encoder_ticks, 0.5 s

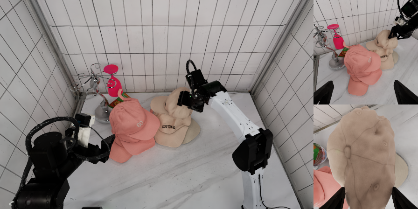R joints 24 123 126 -63 0 37, 476 -88 208, 44 20 -88, -16 -94 -29, 72. L joints 0 41 71 -53 20 8, 215 246 384, 86 -35 -38, -38 -93 0, 91. Camera -96 61 903, 64 0 -77, -1 -100 0
2318,3450,3476,1330,2052,2470,72,2047,2511,2855,1440,2274,2139,91

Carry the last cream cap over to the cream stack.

2319,3444,3448,1354,2056,2468,69,2047,2511,2855,1440,2274,2139,91
